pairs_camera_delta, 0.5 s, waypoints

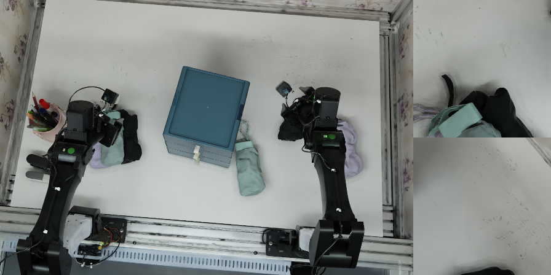R 240 -107 1350, -24 -50 83, 71 -68 -20, 57. L -262 -57 1348, 27 -40 88, 88 48 -5, 57. Camera 1455, 0 -26 -97

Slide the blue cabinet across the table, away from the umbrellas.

R: position x=-22 y=-8 z=-5 rotation rx=+8.6 ry=+22.2 rz=-50.7 grip=-1 | L: position x=+49 y=+41 z=-33 rotation rx=-10.5 ry=-1.2 rz=+14.7 grip=-1
